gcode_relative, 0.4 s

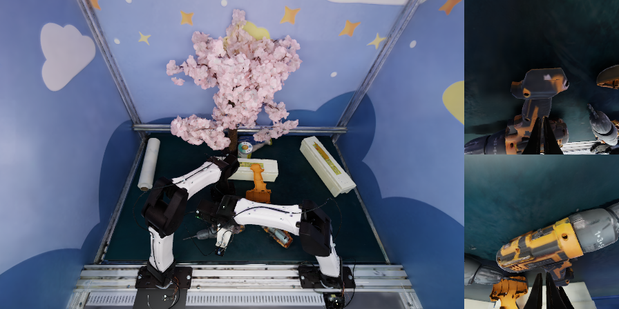R 179 69 78, 27 -3 -96, 24 97 3, 3. L 282 79 66, -8 -15 -99, 19 -97 13, 4. Camera -124 64 882, 64 -1 -77, 0 -100 1

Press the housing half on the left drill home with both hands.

T1 G91 G1 X0.5 Y0.4 Z-0.1 A0.0 B0.0 C0.0 S2.3
T2 G91 G1 X1.5 Y1.1 Z-0.2 A0.1 B-0.1 C0.4 S3.9
